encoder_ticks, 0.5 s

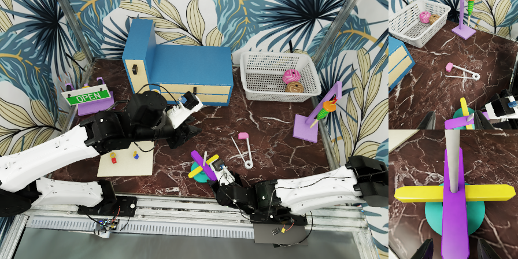R joints 92 57 16 -11 39 37, 100 -74 63, 60 50 -62, 64 -77 0, 43. L joints -62 60 66 -35 -1 0, 170 9 306, 43 -75 -50, -87 -49 0, 37. Camera -173 6 848, 52 0 -86, 4 -100 2
3090,2699,2233,1922,2491,2474,43,1345,2731,2794,1650,2034,2046,37

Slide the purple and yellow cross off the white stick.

3060,2735,2219,2001,2473,2432,44,1345,2731,2794,1650,2034,2046,37
